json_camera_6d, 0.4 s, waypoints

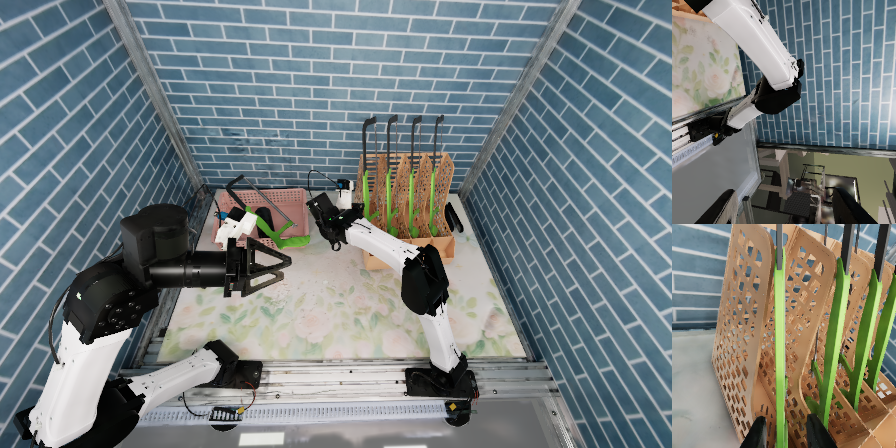R 74 -60 910, 51 -42 75, 85 9 -52, 27. L -97 77 479, 92 6 38, 35 -52 -78, 59. Camera 882, 5 -62 -78
{"right": {"position": [0.074, -0.060, 0.910], "rotation": [-0.150, -0.903, -0.403, 0.848, 0.092, -0.521], "gripper": 0.027}, "left": {"position": [-0.097, 0.077, 0.479], "rotation": [-0.156, -0.851, 0.502, 0.353, -0.523, -0.776], "gripper": 0.059}}

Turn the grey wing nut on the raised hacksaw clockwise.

{"done": true}
